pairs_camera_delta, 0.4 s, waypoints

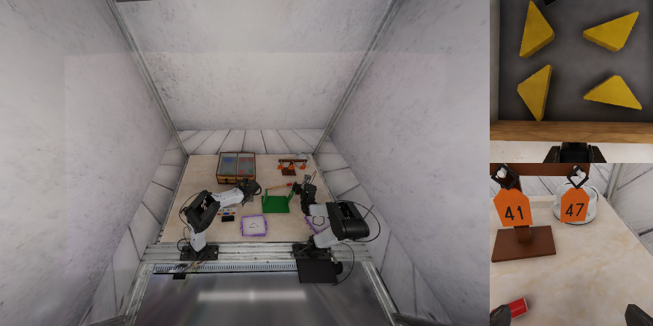R 397 143 939, 25 -44 86, 97 13 -22, 88. L 3 227 929, 0 24 97, 100 1 0, 20. Camera 902, 0 -65 -76

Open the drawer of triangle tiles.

L: position x=-2 y=+22 z=-15 rotation rx=-5.1 ry=+0.2 rz=+0.2 grip=-12
